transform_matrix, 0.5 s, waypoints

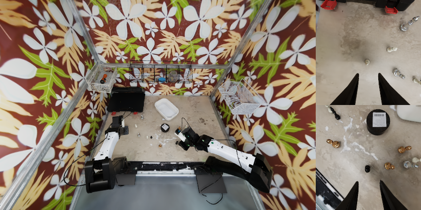R 170 -122 84, 32 34 -89, 73 -68 0, 47. L 262 336 90, 47 4 -88, 12 -99 1, 44. Camera -116 66 895, 63 -1 -78, 0 -100 1
right matrix: 0.602 0.733 0.317 0.170 0.650 -0.680 0.339 -0.122 0.464 0.002 -0.886 0.084; gripper: 0.047
left matrix: 0.875 0.120 0.469 0.262 0.112 -0.993 0.045 0.336 0.471 0.013 -0.882 0.090; gripper: 0.044

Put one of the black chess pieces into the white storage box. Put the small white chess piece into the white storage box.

right matrix: 0.607 0.731 0.311 0.167 0.652 -0.682 0.330 -0.125 0.454 0.002 -0.891 0.083; gripper: 0.046
left matrix: 0.885 0.126 0.448 0.252 0.111 -0.992 0.060 0.338 0.452 -0.003 -0.892 0.084
